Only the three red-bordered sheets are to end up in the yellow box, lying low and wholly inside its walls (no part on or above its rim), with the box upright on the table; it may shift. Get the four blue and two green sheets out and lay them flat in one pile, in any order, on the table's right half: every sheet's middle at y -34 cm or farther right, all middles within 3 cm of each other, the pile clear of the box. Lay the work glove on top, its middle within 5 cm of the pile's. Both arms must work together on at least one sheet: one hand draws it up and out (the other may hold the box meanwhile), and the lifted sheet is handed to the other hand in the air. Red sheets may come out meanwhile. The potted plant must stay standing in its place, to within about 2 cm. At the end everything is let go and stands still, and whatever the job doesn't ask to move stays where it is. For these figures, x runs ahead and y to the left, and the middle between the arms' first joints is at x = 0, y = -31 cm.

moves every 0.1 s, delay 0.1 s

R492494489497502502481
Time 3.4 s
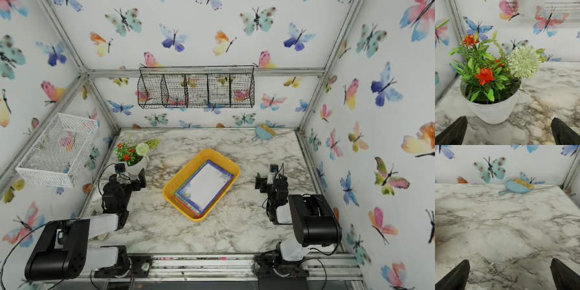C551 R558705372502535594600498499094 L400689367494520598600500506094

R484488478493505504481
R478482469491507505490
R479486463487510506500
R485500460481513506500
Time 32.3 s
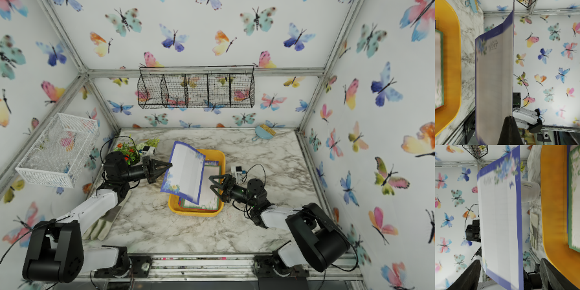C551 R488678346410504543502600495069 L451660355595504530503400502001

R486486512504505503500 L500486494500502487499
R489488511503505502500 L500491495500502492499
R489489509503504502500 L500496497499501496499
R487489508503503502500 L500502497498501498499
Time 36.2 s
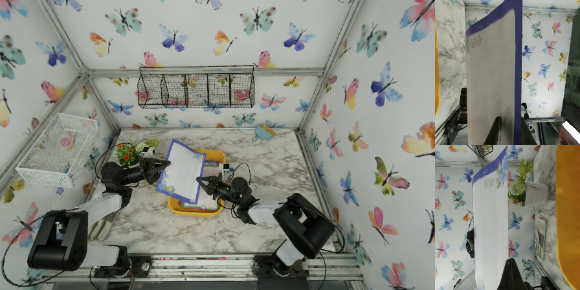C551 R476675349411501546500600498001 L451656353596491528490401503020

hold
hold
L487504496500500504500
L474507491501500508500
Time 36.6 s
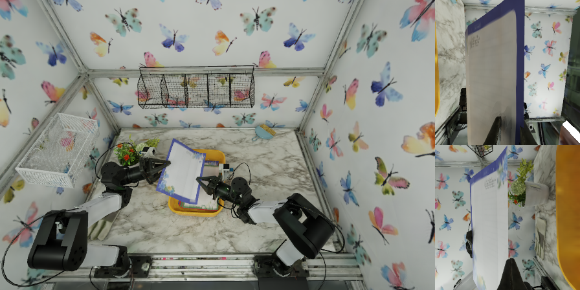C551 R476675349411501546500600498001 L450656353596491528490400502020

L473512489500500516500
L481518487499502521500
R515500497500500497500 L491524487496503522500
R529500495500500493500 L491534486491503522500
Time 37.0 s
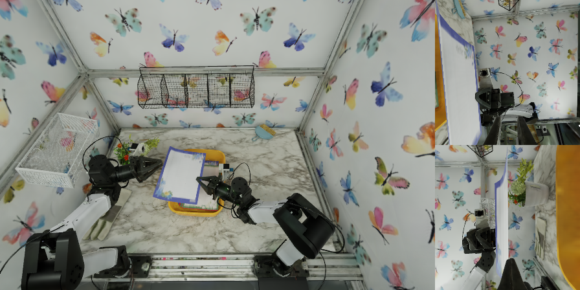C551 R476675349411501546501600498001 L443652352595500532503400492020

R542500491499500490500 L490538484490502522500
R533503488500498490500 L492533483491501518500
R531512484498496487500 L492532482492501519500
R533521483495496485500 L492532482491501518500
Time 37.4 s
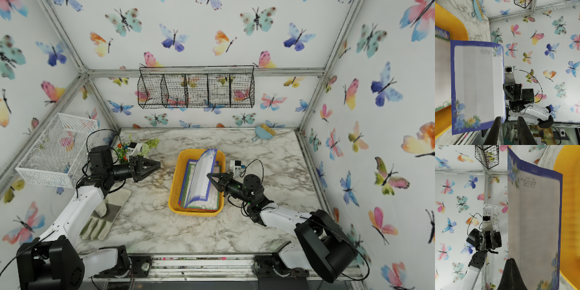C551 R488669349414503551504600501001 L441656351593517532521403491020

R541521482494496483500 L491530484492500518500
R532518483496496486500 L492526487492500514500
R530520481495494486500 L492524488493500514500
R531522481494494486500 L492522489493500514500
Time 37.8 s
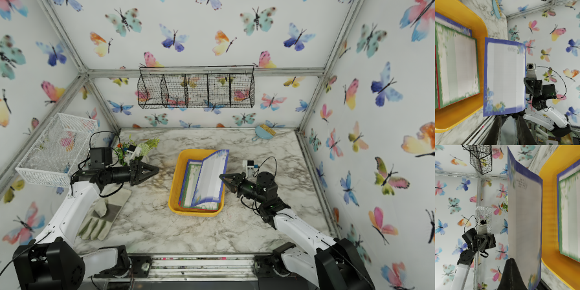C551 R500670347416514552515599499001 L438660348589533532537407492020

R539517481494494485500 L491520490494500516500
R529509483497494489500 L492518491494500512500
R527506481497493489500 L492519491494499513500
R529509479496492488500 L492520490494499514500
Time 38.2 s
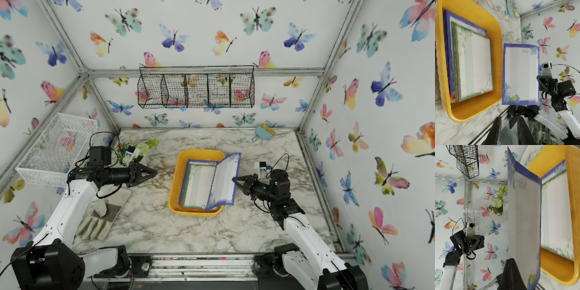C551 R513672346419526553527596495001 L436663347583545533550414492020

R537508479496493487500 L491518490495499516500
R527506480497493490500 L494513490496500512500
R524510476497491491500 L494512489496500513500
R525514475496491490500 L494514488496501514500
